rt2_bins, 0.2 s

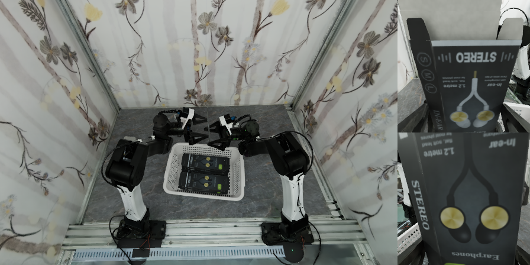R 351 22 205, -16 98 9, 98 17 -12, 90. L 352 38 262, -1 -100 8, -100 1 1, 88. Camera -155 44 883, 61 3 -79, 2 -100 -2

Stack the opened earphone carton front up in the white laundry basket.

0 128 128 128 128 127 128 89 128 128 128 128 128 128 64
